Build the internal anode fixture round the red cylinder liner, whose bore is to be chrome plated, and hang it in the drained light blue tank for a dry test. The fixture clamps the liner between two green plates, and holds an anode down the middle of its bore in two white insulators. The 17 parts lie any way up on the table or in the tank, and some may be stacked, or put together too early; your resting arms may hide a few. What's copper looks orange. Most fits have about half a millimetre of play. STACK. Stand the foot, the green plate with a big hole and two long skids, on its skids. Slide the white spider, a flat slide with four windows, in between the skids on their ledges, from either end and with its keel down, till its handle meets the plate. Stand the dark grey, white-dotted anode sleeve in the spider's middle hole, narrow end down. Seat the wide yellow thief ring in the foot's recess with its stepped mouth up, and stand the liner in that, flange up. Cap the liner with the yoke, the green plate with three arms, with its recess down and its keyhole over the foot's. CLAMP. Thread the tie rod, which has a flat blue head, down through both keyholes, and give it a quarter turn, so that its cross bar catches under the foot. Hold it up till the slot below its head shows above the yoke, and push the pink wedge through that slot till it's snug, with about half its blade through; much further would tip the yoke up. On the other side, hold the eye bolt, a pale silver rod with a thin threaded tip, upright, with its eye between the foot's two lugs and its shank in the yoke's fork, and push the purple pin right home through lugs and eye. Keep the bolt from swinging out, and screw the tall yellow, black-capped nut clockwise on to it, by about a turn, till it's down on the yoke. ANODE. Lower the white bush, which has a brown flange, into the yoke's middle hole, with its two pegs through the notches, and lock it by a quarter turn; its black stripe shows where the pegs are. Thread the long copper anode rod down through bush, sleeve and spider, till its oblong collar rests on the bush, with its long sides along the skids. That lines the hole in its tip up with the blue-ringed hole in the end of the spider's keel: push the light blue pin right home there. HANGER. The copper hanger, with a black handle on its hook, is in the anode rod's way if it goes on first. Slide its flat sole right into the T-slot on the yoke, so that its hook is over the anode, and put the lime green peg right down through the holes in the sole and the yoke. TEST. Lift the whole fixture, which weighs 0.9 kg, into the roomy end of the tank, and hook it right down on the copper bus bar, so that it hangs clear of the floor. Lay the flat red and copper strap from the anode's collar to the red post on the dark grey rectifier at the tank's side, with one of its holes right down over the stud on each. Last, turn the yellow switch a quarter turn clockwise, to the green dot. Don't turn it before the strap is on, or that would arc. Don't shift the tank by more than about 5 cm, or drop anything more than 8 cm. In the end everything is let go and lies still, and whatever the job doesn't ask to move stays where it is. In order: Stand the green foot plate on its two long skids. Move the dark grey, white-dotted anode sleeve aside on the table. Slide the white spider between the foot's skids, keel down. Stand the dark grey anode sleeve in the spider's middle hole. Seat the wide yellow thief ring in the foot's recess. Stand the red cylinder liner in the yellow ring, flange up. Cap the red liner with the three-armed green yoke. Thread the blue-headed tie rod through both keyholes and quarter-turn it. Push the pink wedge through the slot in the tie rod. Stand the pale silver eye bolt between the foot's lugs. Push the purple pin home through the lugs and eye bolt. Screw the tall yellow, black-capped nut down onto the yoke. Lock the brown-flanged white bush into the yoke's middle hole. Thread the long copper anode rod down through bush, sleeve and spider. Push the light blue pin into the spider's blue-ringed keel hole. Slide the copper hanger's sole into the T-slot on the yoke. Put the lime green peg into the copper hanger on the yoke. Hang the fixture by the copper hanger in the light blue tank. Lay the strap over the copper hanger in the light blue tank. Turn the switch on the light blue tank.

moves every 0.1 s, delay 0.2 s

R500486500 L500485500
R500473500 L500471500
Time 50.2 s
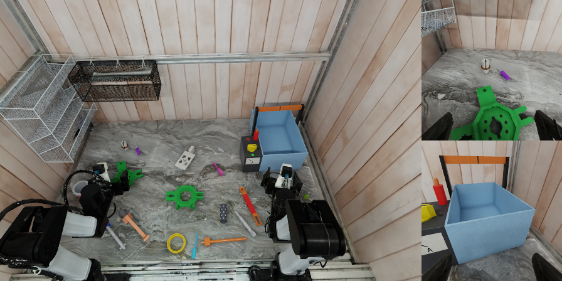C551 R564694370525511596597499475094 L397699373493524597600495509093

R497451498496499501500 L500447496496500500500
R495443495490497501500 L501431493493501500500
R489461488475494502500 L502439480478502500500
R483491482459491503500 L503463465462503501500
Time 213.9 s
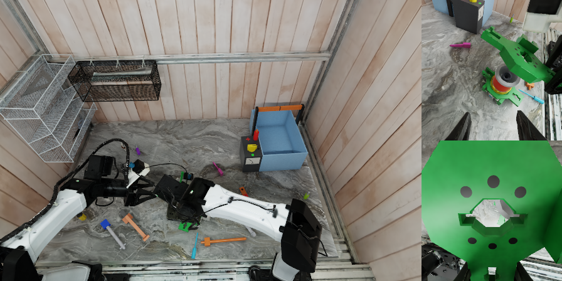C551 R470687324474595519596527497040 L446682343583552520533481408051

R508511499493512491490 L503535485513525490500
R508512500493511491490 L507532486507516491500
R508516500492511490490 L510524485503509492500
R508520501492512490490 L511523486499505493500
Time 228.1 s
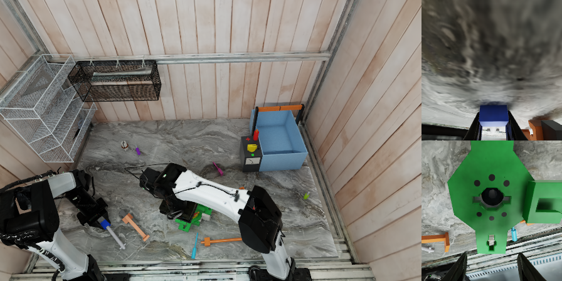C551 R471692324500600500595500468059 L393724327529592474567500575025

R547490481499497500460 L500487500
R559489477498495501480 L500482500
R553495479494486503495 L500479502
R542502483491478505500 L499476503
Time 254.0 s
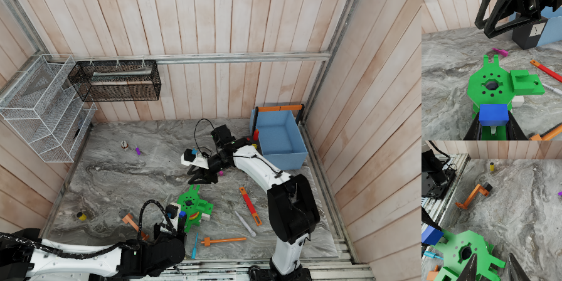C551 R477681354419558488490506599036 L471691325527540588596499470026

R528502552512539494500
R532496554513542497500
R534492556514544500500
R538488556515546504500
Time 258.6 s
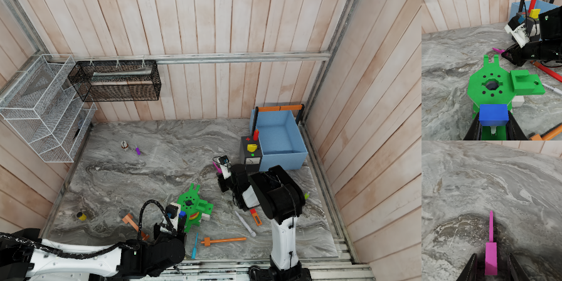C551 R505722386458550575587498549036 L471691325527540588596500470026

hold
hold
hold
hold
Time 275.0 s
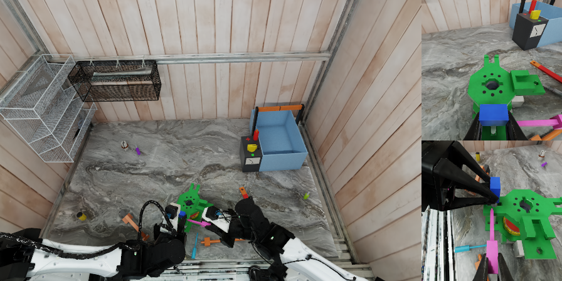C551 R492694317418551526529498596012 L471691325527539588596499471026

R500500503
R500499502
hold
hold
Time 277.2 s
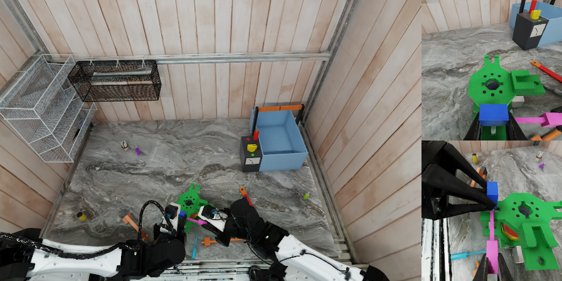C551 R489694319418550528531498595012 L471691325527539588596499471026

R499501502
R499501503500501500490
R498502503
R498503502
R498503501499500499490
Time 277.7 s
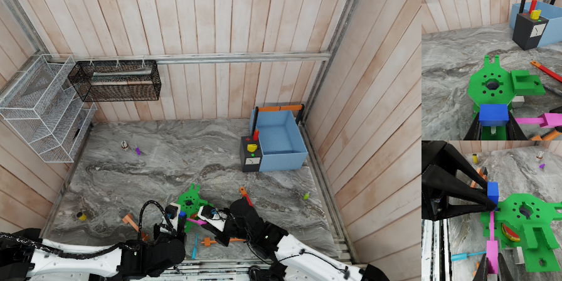C551 R489694319418550528532498595012 L471691325527539588596499471026

R497503500
R497501501
R497500501500500500490
R496500503
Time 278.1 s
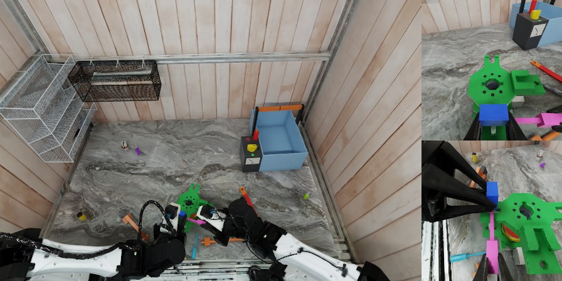C551 R488695319419551528532498595012 L471691325527539588596499471026

R495500503
R493500503
R492499503
R491499504
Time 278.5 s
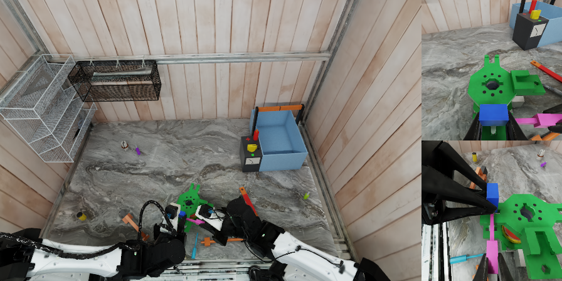C551 R487695319419551528532498595012 L471691325527539588596499471026

R490499504
R493499503
R493499503
R493499503
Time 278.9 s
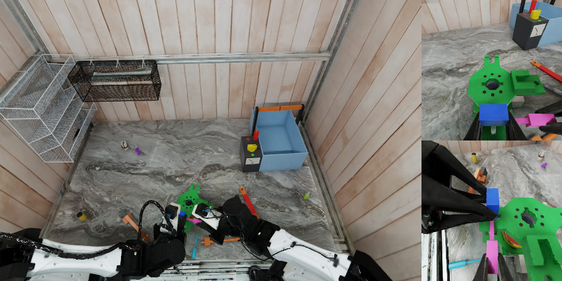C551 R484695320419551528532498595012 L471691325527539588596499471026

R491500504
R491499504
R494499503
R496499502
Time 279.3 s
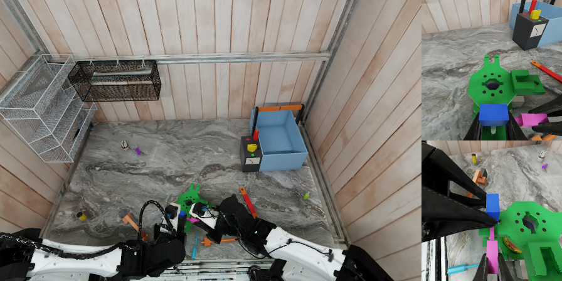C551 R482695321419551528532498595012 L471691325527539588596499471026

R498499502
R498499502
R498499501
R498499501
R499498501
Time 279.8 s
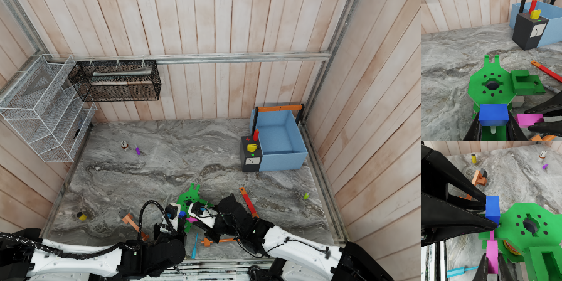C551 R481695321419551528532498595012 L471691325527539588596499471026

R499498501
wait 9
R500499501501500501526 L500500499499500500521
R499499501501500501526 L500500499499500500521
R500500500500500501520 L500500500500500500518
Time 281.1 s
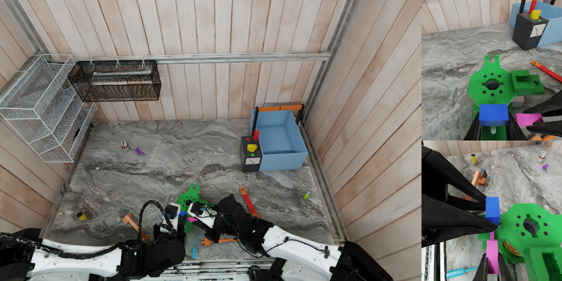C551 R481695321419551528532498595014 L471691325527539588596499471026

R503506498
R504509497497500497500
R504509496497500497500
R503509496497499497500
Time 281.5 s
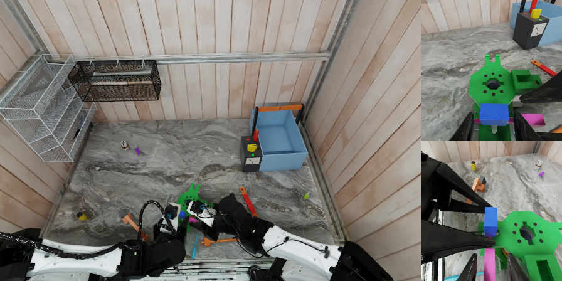C551 R480692322417547530532496595036 L471691325526539588596500471045

R503509496497500497500
R503507497498500497500
R502506497
R505503498 L500498497
R508499497 L499497494
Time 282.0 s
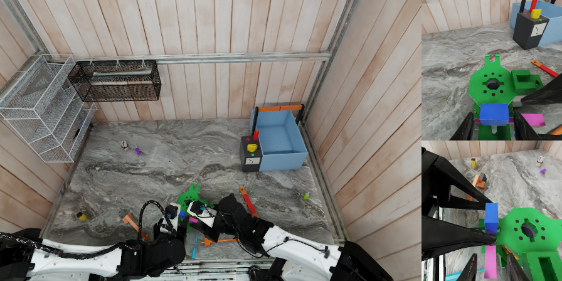C551 R481694322418549529532498595036 L471691325526539588596500471045

R510496496 L498496491
R511494495 L497495490
R512497496 L496493490
R512500496 L495493491
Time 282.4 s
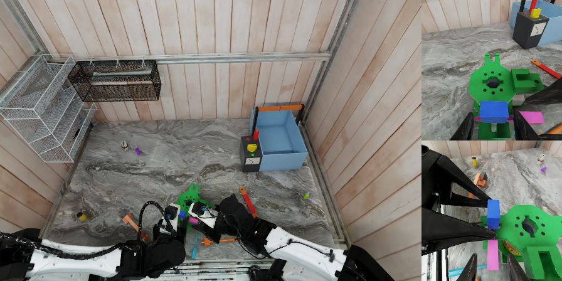C551 R482693320418549529532498595036 L471691324527540588596499471045

R512500496499499498500 L494494492
R511500496 L494495492
R510498496 L494495492
R509495496 L493494492
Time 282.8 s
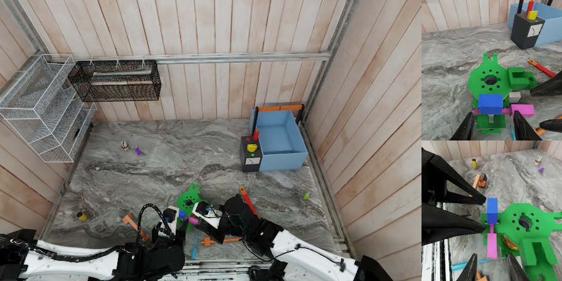C551 R485691320418550529533499595036 L471689321528540588596498471045

R508490497 L493493492
R506486498 L493492493
R504478500501499499500 L494491494
R503473502 L494490494
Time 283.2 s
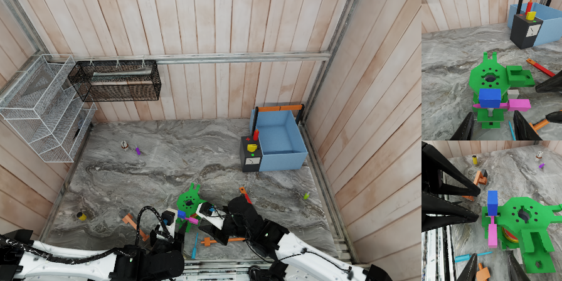C551 R488690318419551528532500595036 L470688319528540588596498471045

R505474505499502496500 L494485495
R508480506496504492500 L494481496
R514495508491507487500 L495476500499499502500
R519508512487510482500 L497474503497498503500
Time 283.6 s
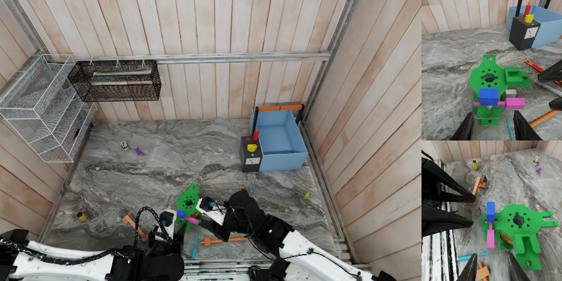C551 R489682319419552528533500594036 L470684318528540588596497471045

R526523513484513478500 L499479509492498505500
R529529512482514476500 L500487514487498507500
R534531509481515475500 L501501519482498509500
R536529508481515474500 L504512518478498510500
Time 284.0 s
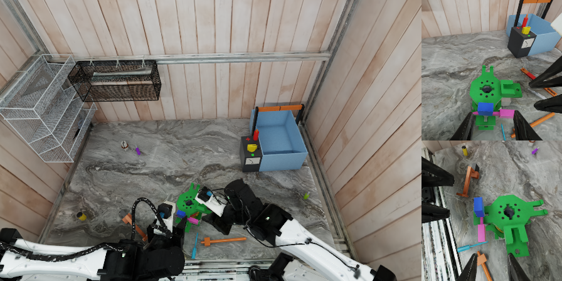C551 R492683323431567527541505591036 L472673320527541587596493474045

R538528505481514474500 L504520518475499509500
R540527502480514473500 L504522518473499507500
R544525498479514472500 L502523518471499504500
R546522495479513471500 L503522517470498503500
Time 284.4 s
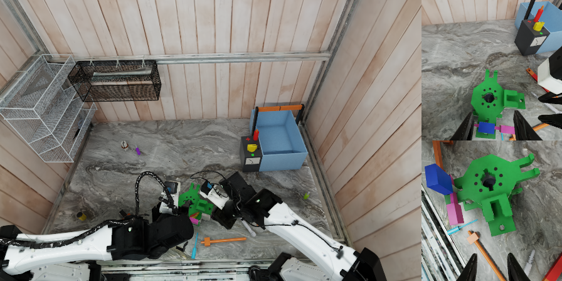C551 R501691326453586521555510583036 L473671329519557580598493481045

R547518491478512471500 L502522517468498500500
R548515488478512471500 L501521516467497498500
R549511485477511471500 L497520519464496494500
R550508483476510470500 L495519521461494491500
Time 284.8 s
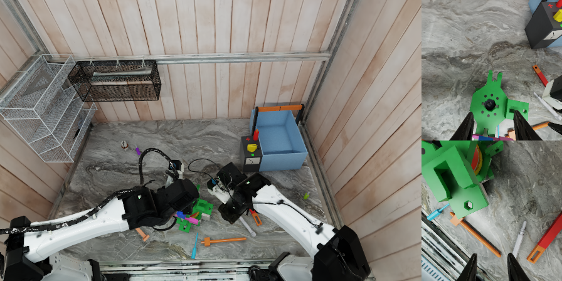C551 R511697328479598507568509572036 L474673340515575564599488491045

R551510481474509469500 L490515525459492485500
R552513479472509469500 L488512525457491481500
R544524478476506474500 L484507524457490476500
R534532480481504480500 L483501522457489472500
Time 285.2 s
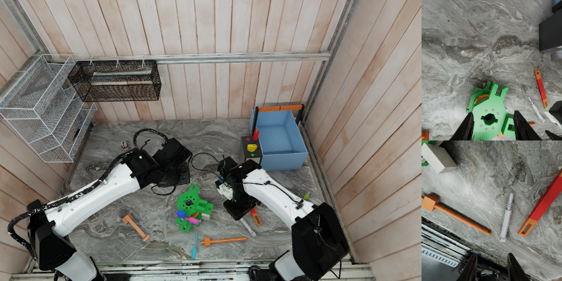C551 R522701328504599488578505563036 L470675355519589541596475510045

R524533482488501487500 L479496520459489468500
R518533485491500491500 L477490519461488465500
R513521489495500494500 L474488517465487463500
R510511492496500495500 L473487517468487461500
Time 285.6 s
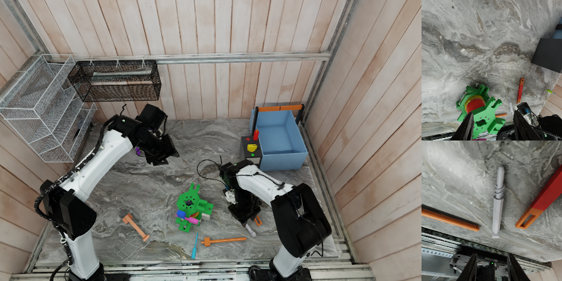C551 R529711324518594472581501558036 L459673373539591517583458538045

R510504492496500496500 L479502509474490465500
R511502490495499495500 L487516505479493469500
R512501488494499495500 L502527495484498478500
R512501487493499494500 L512530493490501484500
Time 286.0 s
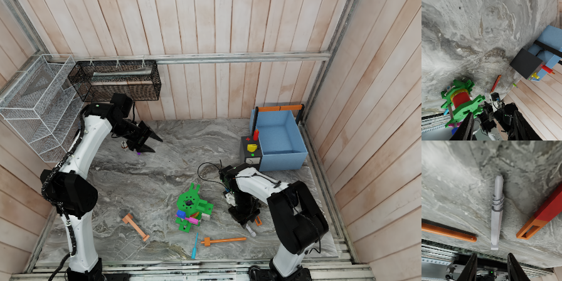C551 R529714325518595474582500558036 L444671384563577508558446561045

R511500487493499495500 L516519493494502488500
R509500489494499496500 L514508494496502491500
R507499492496500497500 L512496496498502492500
R504498495 L511495494497502493500
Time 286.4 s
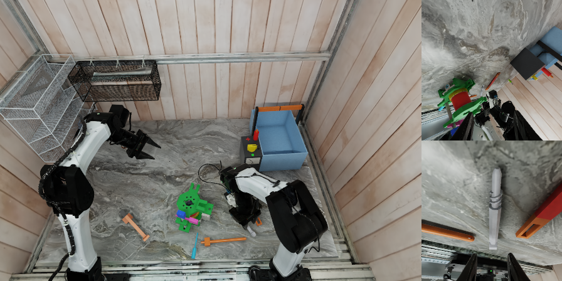C551 R531715324521593471582499558036 L443681384570571503550447568045

R501499497 L511496492496502493500
L511496492496501493500
L509497492496501494500
L507499493496501496500
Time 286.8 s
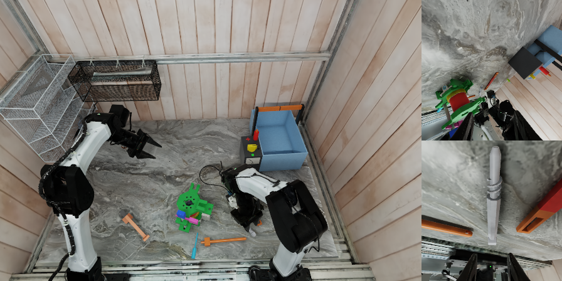C551 R532715322523592469582499558036 L444680384572569504549445567045

L503499495497501498500
L501499496
L500500497
hold
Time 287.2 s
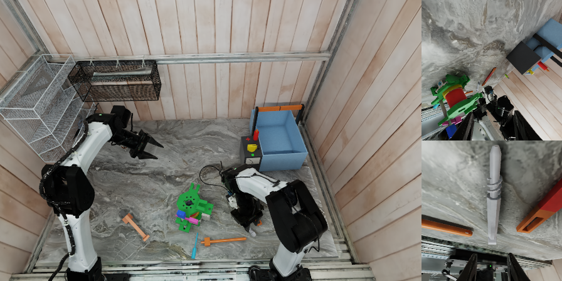C551 R532715322523592469582499558036 L446680383575566501548444568045

hold
hold
hold
L499500502
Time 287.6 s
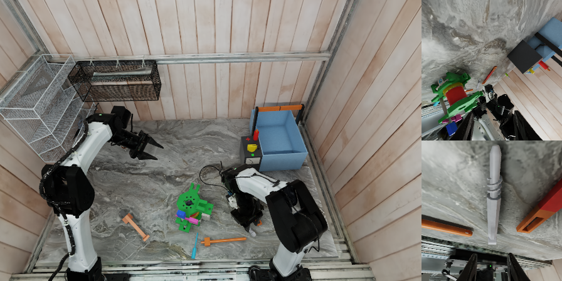C551 R532715322523592469582499558036 L446680382575566500548445569045

L499500502
L499501502
L499502502
L499502501
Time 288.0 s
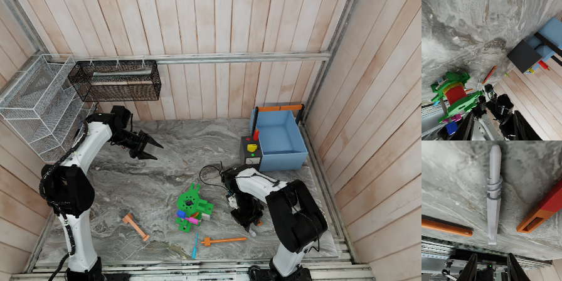C551 R532715322523592469582499558036 L446679382575566500548445569045

L499502501
L499503501
L500503501
R500507501 L500502501
R500514502 L500501500
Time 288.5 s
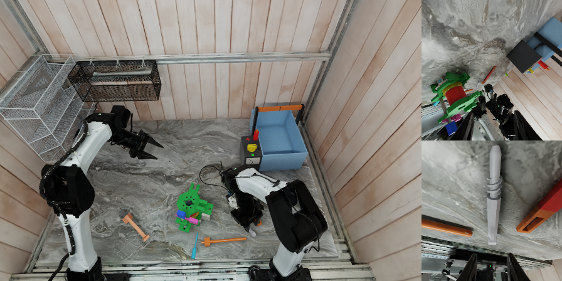C551 R532715322523592469582499558036 L446679382575566500548445569045

R500520502
R499522503
R497519505503500502500
R497516507503500502500
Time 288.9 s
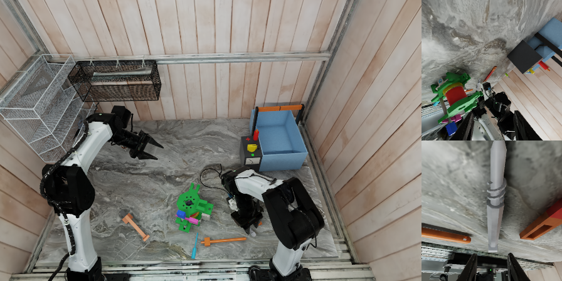C551 R533719321524591467582499558036 L446680382575566500548445569045

R496510507503500502500
R497506506503500502500
R498503505
R499501504
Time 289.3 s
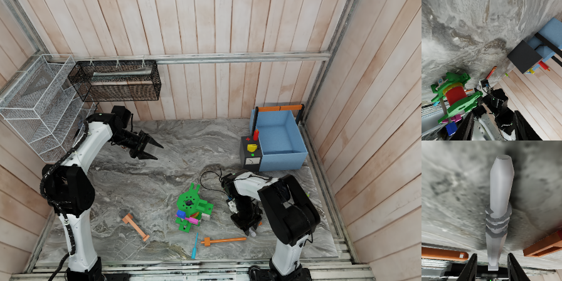C551 R533723321524591467582499558036 L446680382575566500548445569045

R499500504
R499500503
R499500503
R499500502
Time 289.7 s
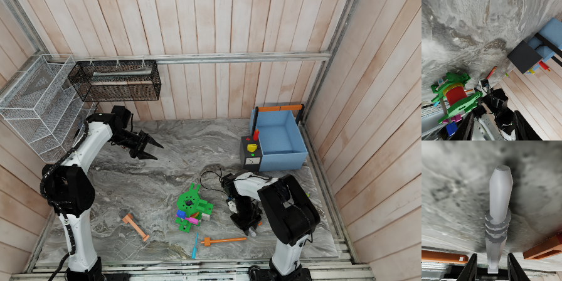C551 R532723322524592468582499558036 L446680382575566500548445569045

hold
hold
hold
hold
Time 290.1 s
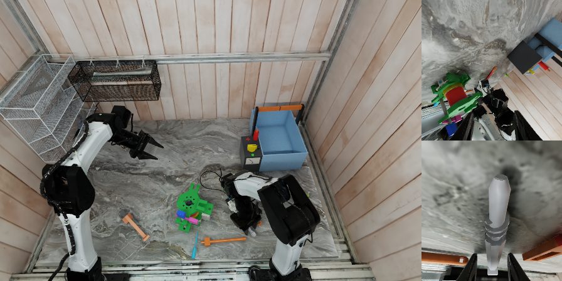C551 R532724322523592469582499558036 L446680382575566500548445569045

R500499500500500500465
R500499500500500500465
R500499500500500500486
R500499500500500500490
R500499500500500500490
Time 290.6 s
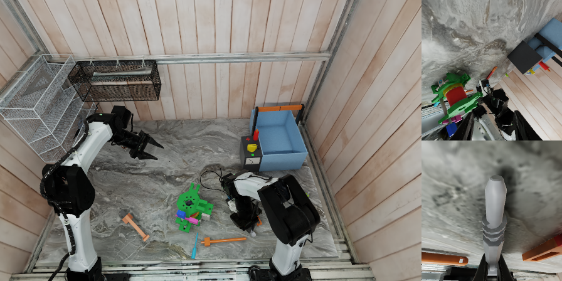C551 R532724322523592469582499558012 L446680382575566500548445569045

R500499500500500500490
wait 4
L511505501501500500489
L522512501501500500489
L531516501501499500494
L535514504
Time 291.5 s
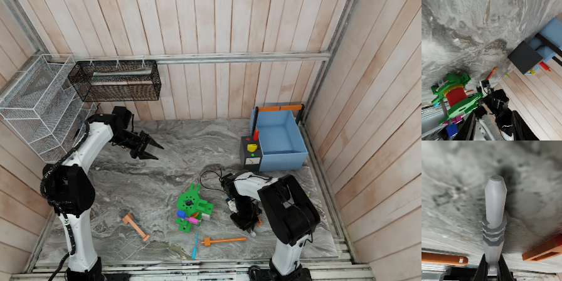C551 R532724322523592469582499558012 L447682382575566500548446569038

L532510508503498499500
L530508511504497498500
L527508511504497499500
L525512509502497499500
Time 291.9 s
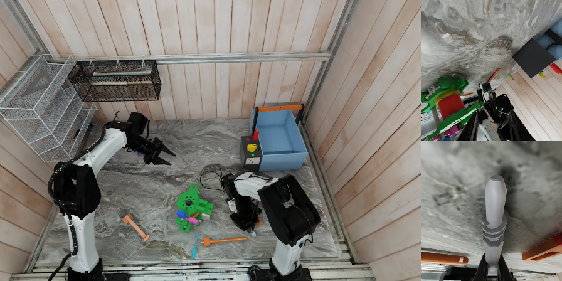C551 R532724322523592469582499558012 L459688380575566497550447568035

L516507509502497499500
L508505509501497499500
L502504508
L499504507
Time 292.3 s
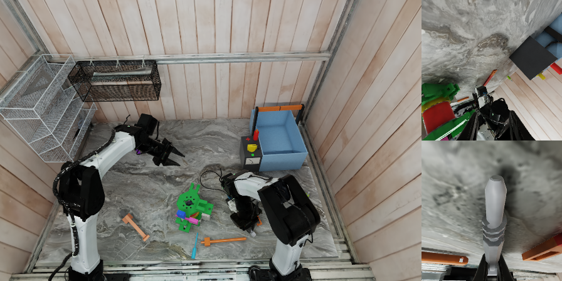C551 R532724322523592469582499558012 L467691381575566499549445567035

L499504506
L499504505
L498505504
L498505504
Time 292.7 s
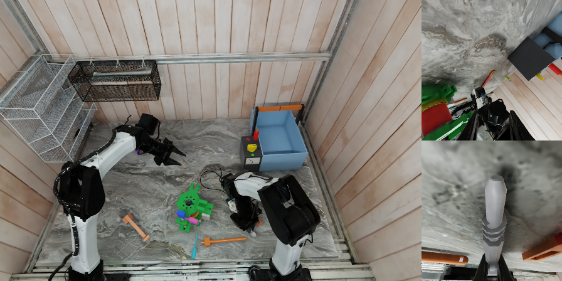C551 R532723322523592469582499558012 L467690382576566500548444568035

L498505503
L499505502
L499504501
L500502500
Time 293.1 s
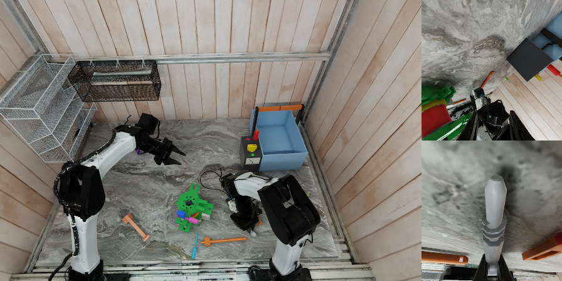C551 R532723322523592469582499558012 L467691382576565501548444568035

hold
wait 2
R500495500
R500491500
R500486501
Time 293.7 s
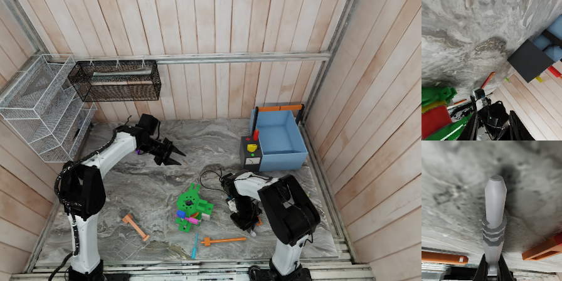C551 R532723322523592469582499558012 L467692382575566500548445568035

R500485501
R497481505501500500490
R495478508502500501490
R487466522506500503490
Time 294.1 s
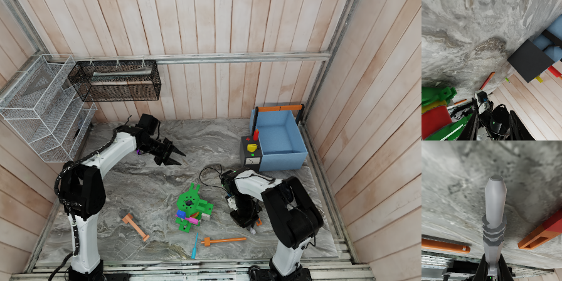C551 R531719324522593470582499558012 L467692382575566500548445568035

R480455534509500505490
R476445541511500506490
R475441539512499507490
R473443535510496510490
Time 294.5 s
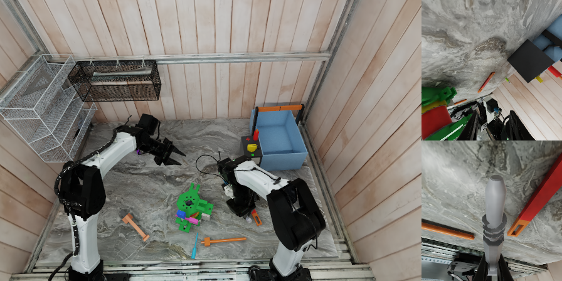C551 R526707333517596479582498557012 L467692382575566500548445568035

R470447533509492514490
R461465536508483521490
R451485540507474526490
R448508543506466529490
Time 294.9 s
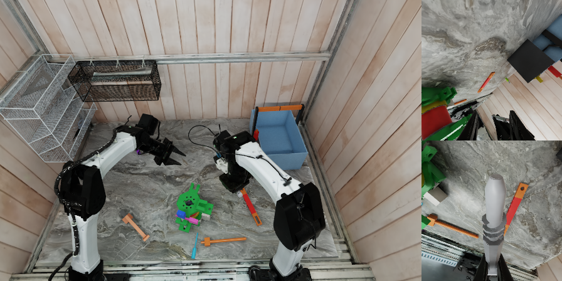C551 R517686347504600497580499560012 L467692382575566500548445568035

R444518549509462532490
R444518552515460534490
R443514554521459536490
R446507554526459537490
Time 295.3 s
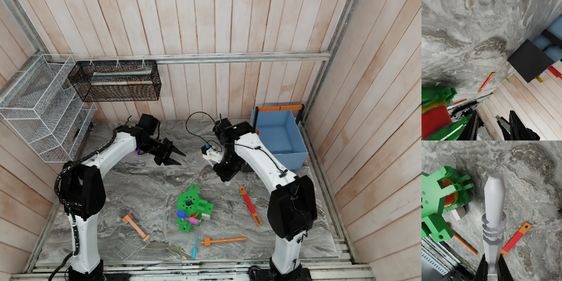C551 R506686357480598497559514580012 L467692382575566500548445568035

R448505552529459536490
R454503548530462534490
R458502544531464532490
R464499540532467530490
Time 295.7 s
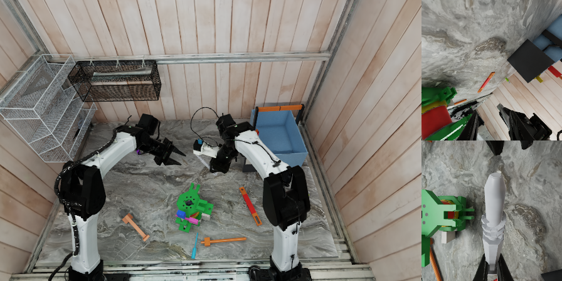C551 R495690370452588501522511597012 L467692382575566500548445568035

R468497536533469528490
R472496532532472526490
R475498528531474524490
R478500524528477522490
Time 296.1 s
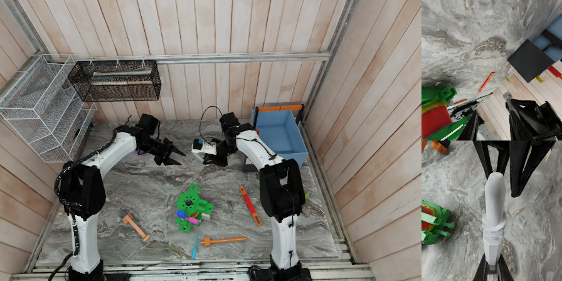C551 R487690380432573504493488599012 L467692382575566500548445568035

R480502521526479520490
R482504517523482518490
R483505514521485516490
R484506512518487514490
